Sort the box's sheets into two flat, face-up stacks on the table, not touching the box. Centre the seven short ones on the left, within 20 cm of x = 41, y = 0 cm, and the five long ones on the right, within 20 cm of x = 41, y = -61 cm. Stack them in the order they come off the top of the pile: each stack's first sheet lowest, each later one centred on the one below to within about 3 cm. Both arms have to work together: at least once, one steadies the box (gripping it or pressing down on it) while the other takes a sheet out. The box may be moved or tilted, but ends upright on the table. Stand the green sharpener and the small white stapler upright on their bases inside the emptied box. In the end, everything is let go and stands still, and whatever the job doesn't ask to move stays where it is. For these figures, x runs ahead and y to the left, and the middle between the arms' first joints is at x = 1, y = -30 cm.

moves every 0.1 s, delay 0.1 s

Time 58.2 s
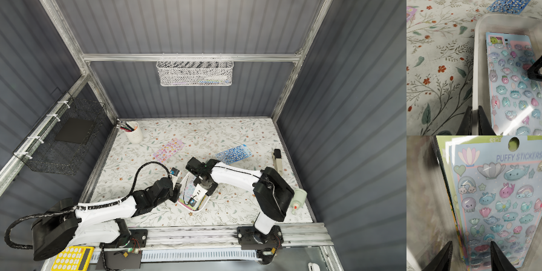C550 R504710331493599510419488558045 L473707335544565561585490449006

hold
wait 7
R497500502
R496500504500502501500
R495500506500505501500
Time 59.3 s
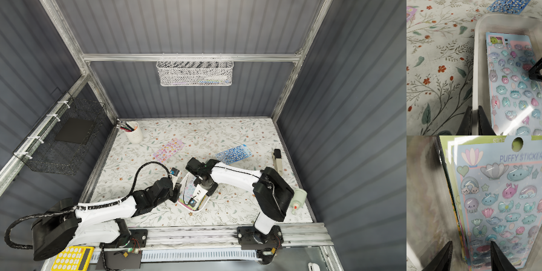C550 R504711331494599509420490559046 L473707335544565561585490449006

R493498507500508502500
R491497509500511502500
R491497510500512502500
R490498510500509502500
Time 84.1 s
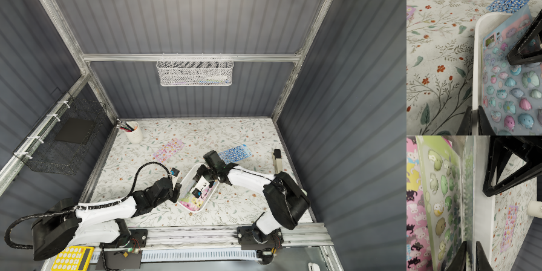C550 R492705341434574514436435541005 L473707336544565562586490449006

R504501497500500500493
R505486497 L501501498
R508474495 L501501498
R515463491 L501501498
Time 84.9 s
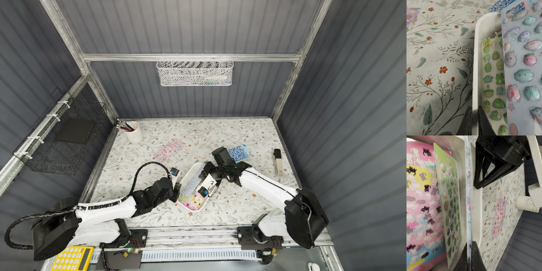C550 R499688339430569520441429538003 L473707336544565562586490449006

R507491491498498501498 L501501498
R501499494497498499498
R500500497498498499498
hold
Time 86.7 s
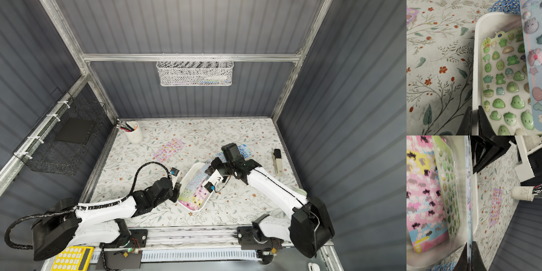C550 R505685344431567525445428542003 L473707336544565562586490449006

R514501535502514504498
R513501541503516505498
R510502543504516505498
R507502538504514504498
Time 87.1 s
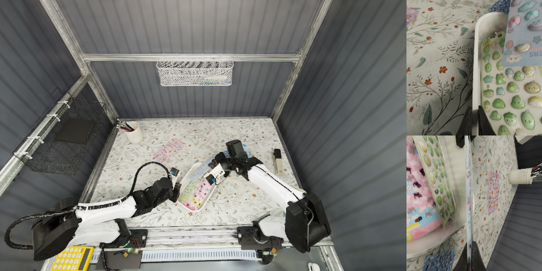C550 R510686355432565535454426548003 L473707336544565562586490449006

R494503536505511504498
R481503536505508504498
R477503534505506504498
R470502532506504504498
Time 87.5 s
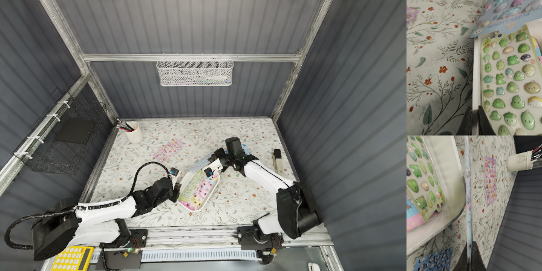C550 R506691366433563540459424551003 L473707336544565562586490449006

R466500529507503504498
R462500529507502504498
R461502529507501504498
R461503529507501504498
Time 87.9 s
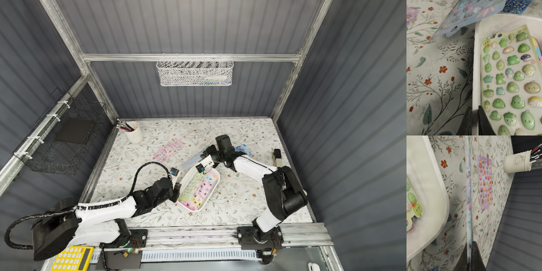C550 R496694372431560541460422548003 L473707336544565562586490450006

R461503529507501504498
R472500521506502504498
R471500521506502504498
R469501522506502504498
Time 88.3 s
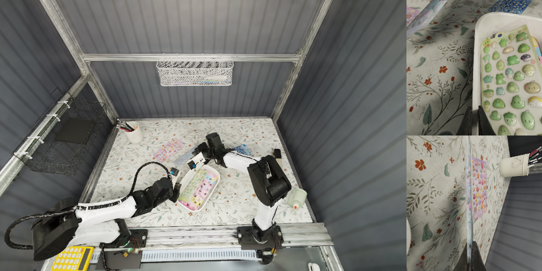C550 R486697379429557541461419544003 L473707336544565562586490450006

R462503526505501504498
R460507525505501504498
R460507525505501504498
R460506525505501504498
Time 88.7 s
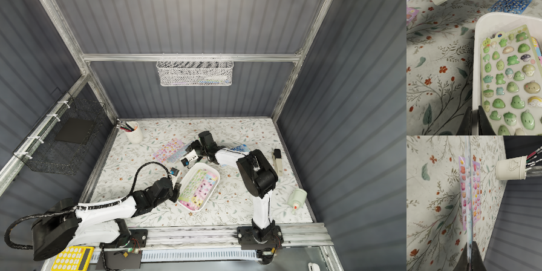C550 R475700386427554541461417540003 L473707336544565562586490450006

R471503518504502504498
R472505518504502504498
R470509519504501503498
R467510521504501503498
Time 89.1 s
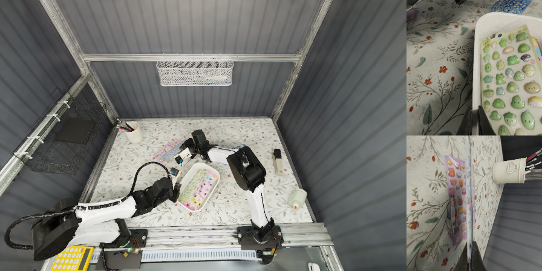C550 R466702392425551541463415537003 L473707336544565562586490450006

R470519518503501502498
R475525515502502502498
R480528515502503502498
R483530514501503502498
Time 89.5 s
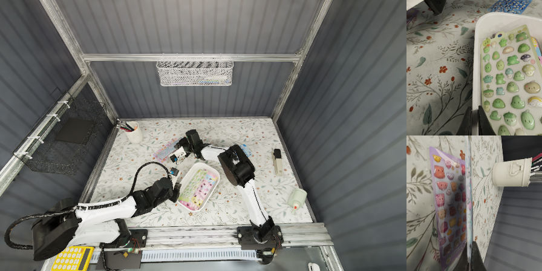C550 R458710397423550541463414536003 L473707336544565562586490450006

R488515509502503502514
R491504504501503501512
R502503493500503499517
R509501486500503500508
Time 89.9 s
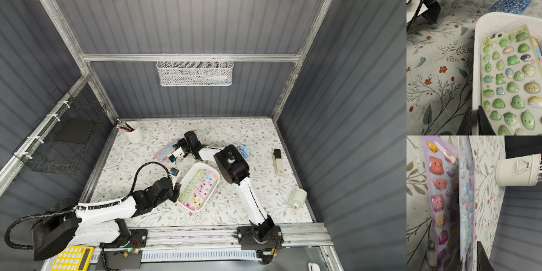C550 R457714399423549541464414535019 L473707336544565562586490450006

R518499477500503500508
R523490473501503501500
R523464483503503502505
R522446495505503503500
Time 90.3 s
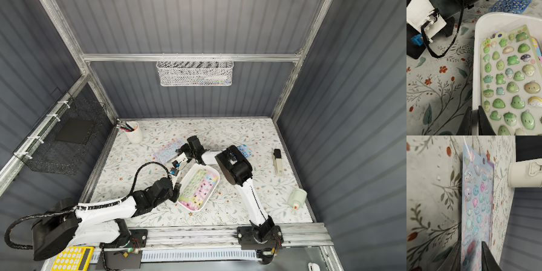C550 R464715391424552539462416538026 L473707336544565562586490450006

R527437497503502502505
R537442491500502498500
R543465478494502493500
R542485468490501490500
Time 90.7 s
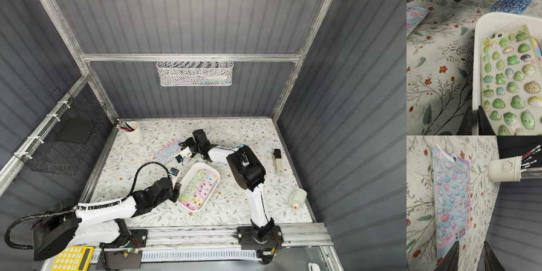C550 R472697391425550543464414537030 L473707336544565562586490450006

R540501463487500488500
R540506462486500487505
R542505462486500487505
R543502462486501487500
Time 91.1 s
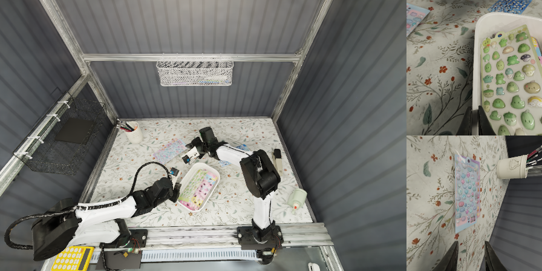C550 R485694382432563536455424547034 L473707336544565562586490449006

R531502470490500490500
R531504468489500490500
R534506466488500489500
R541504462487501487500
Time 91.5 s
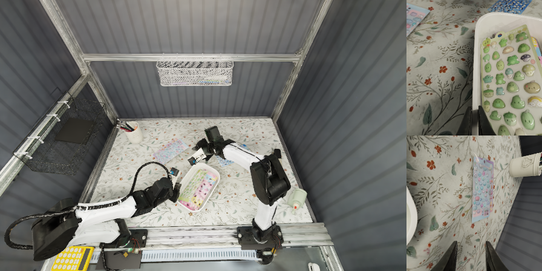C550 R494693375438572530449433554034 L473707336544565562586490449006

R532502469491501490500
R531503466491500490505
R533507463490499490505
R536508461490500489500
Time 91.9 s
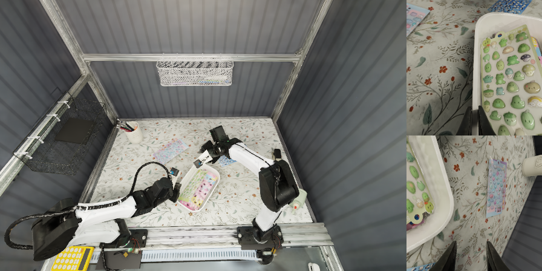C550 R502692367443579524445442559038 L473707336544565562586490449006

R529508455494497493500
R518510449498493497500
R511512452500492499500
R502511455503490503500
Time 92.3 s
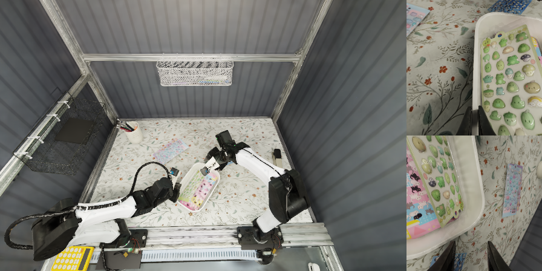C550 R508694355445581520441445559038 L473707336544565562586490449006

R493509458505489506500
R490509460507489507500
R490505469507491507500
R490503476507492507500
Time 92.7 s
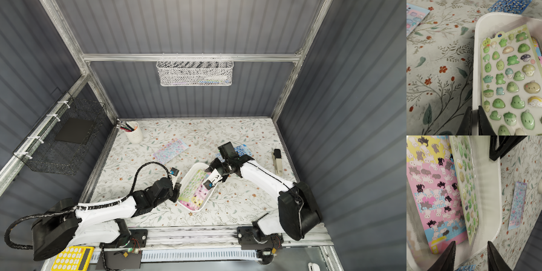C550 R507697343439577517438440550038 L473707336544565562586490449006

R491502481506494506500
R493503482505494505500
R494502483504495504500
R495502485503496504500
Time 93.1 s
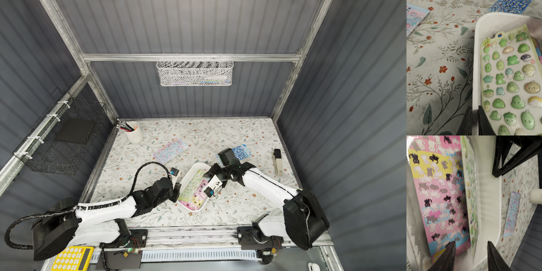C550 R505697339435574517439435545038 L473707336544565562586490449006

R496503485503496503500
R496504485502496503500
R497504485502496503500
R497504487502497503500
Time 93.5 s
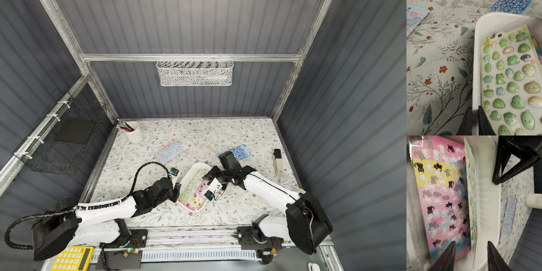C550 R504698336432571517439432542038 L473707336544565562586490449006

R498503489502498502500
R498503492
R499502493
R500503494
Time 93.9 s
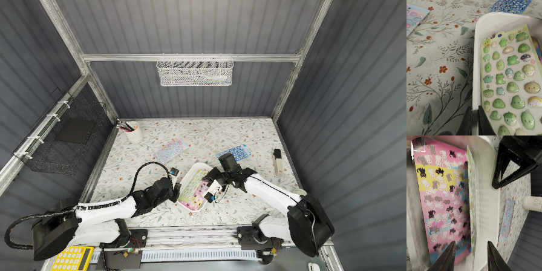C550 R504697335431570517440431540038 L473707336544565562586490449006

R500504493
R500504493
R500503494
R500501497
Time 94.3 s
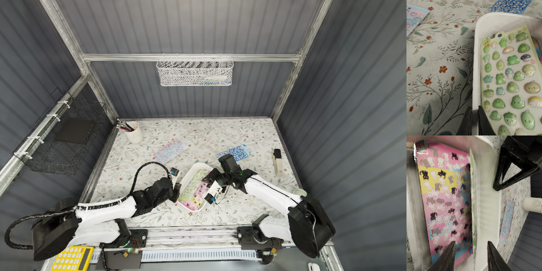C550 R504698334431570517439431540038 L473707336544565562586490449006

hold
hold
hold
hold
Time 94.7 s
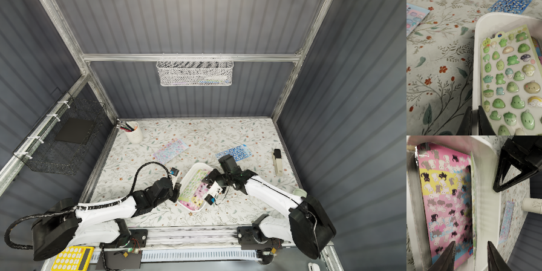C550 R504698333430570517440431540038 L473707336544565562586490449006

R496506503500500499496
R492511506
R487518510499500499495
R484523514
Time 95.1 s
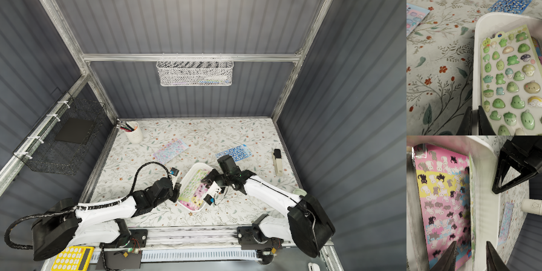C550 R501700334430570516440431539034 L473707336544565562586490449006

R484522515
R484518516
R489509514503502500487
R494504511503502500487
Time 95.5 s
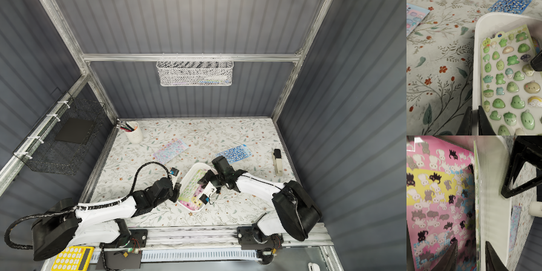C550 R497707336431571514439432541027 L473707336544565562586490449006

R497500509503502500492
R499501507
R500502505
R500503504
